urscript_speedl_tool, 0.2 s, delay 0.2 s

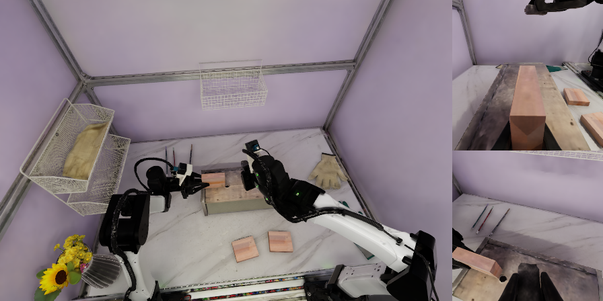R 60 585 409, -35 46 82, 92 -2 40, 22. L -89 707 416, 100 0 8, 8 0 -100, 21. Camera 882, -1 78 63, 100 2 0

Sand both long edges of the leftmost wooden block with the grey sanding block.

speedl(in_tool([0.031, -0.111, -0.016, 0.00, -0.02, -0.01]), a=5) # right
rq_move(255) # right
speedl(in_tool([0.000, 0.000, 0.000, 0.00, 0.00, 0.00]), a=5) # left
rq_move(255) # left
